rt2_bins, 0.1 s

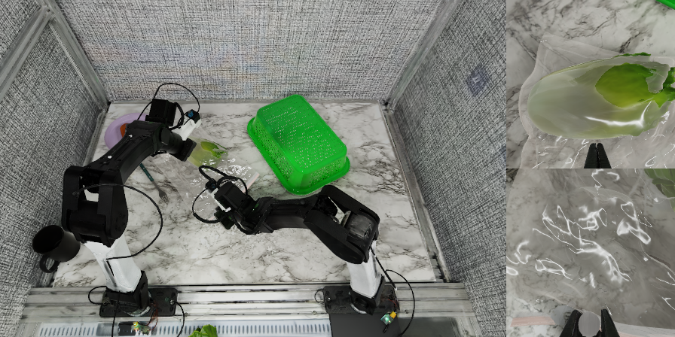R 277 93 17, 43 49 -76, 75 -66 -1, 16. L 445 199 108, 40 -27 -87, -57 -82 0, 0. Camera -106 13 894, 52 -2 -85, -2 -100 2

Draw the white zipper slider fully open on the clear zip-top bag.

0 136 120 128 128 128 128 255 128 128 128 128 128 128 255
